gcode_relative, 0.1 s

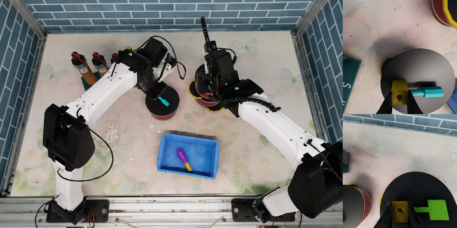R 424 -123 168, 69 16 -70, 21 -98 -1, 22. L 398 49 100, 18 -16 -97, -69 -73 0, 22. Camera 10 -12 845, 37 1 -93, 0 -100 -1

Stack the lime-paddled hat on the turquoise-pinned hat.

T1 G91 G1 X-1.0 Y0.0 Z8.5 A0.0 B0.0 C0.0 S14.1
T2 G91 G1 X-0.3 Y0.2 Z8.8 A0.0 B0.0 C0.0 S13.9
